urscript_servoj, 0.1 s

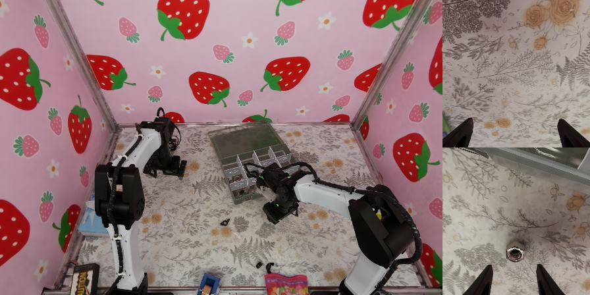R joints 33 101 61 -44 0 0, 271 -130 45, 9 6 -99, 54 -84 0, 50. L joints -7 121 103 -73 -1 0, 402 256 102, 0 0 -100, -12 -99 0, 96. Camera -124 46 900, 64 1 -77, 0 -100 -2
servoj([0.5818, 1.7576, 1.0690, -0.7746, 0.0031, -0.0022]) # right
rq_move(121) # right
servoj([-0.1297, 2.1102, 1.8008, -1.2670, -0.0122, -0.0037]) # left
rq_move(0) # left

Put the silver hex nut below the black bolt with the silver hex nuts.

servoj([0.5793, 1.8354, 1.0446, -0.6888, 0.0009, -0.0018]) # right
rq_move(119) # right
